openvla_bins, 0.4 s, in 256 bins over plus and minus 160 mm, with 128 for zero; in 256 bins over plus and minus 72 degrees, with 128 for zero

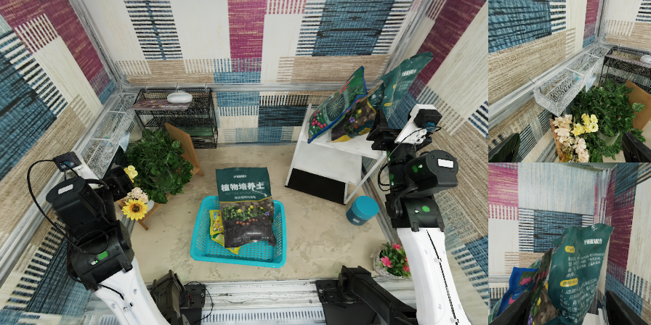R 389 -121 528, 13 -93 34, 98 8 -16, 71. L -373 34 516, -54 -50 68, 83 -43 34, 94. Camera 895, -1 -63 -78

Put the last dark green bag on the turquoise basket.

121 120 131 129 136 136 193 128 128 128 128 128 128 255
